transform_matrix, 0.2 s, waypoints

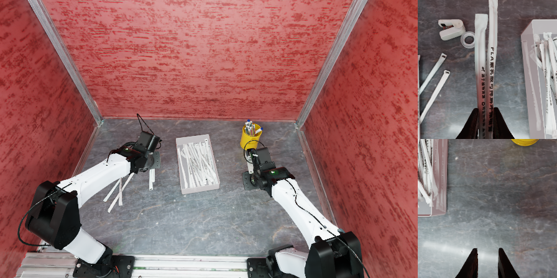R 293 -224 135, 46 10 -88, 21 -98 0, 20. L 373 183 130, 54 5 -84, 14 -99 3, 15. Camera -121 -55 894, 63 0 -78, 1 -100 1
right matrix: 0.861 0.207 0.465 0.293 0.183 -0.978 0.096 -0.224 0.475 0.003 -0.880 0.135; gripper: 0.020
left matrix: 0.831 0.143 0.537 0.373 0.138 -0.989 0.050 0.183 0.538 0.033 -0.842 0.130; gripper: 0.015

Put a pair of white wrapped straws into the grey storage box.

right matrix: 0.859 0.206 0.469 0.293 0.185 -0.978 0.093 -0.225 0.478 0.007 -0.878 0.135; gripper: 0.021
left matrix: 0.831 0.182 0.526 0.392 0.166 -0.983 0.078 0.121 0.532 0.022 -0.847 0.119; gripper: 0.014
